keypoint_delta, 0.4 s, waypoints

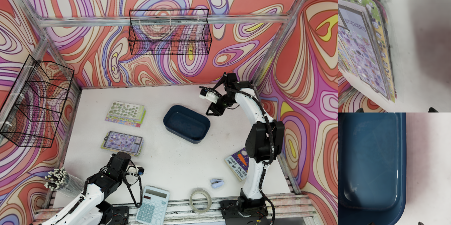R 207 797 536, -45 88 14, 50 12 86, 39. L -239 873 299, -17 73 66, -25 62 -75, 54. Camera 937, 0 83 55, 100 0 0

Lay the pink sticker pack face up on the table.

R499499500500502496504502504 L502493500500503493500499501
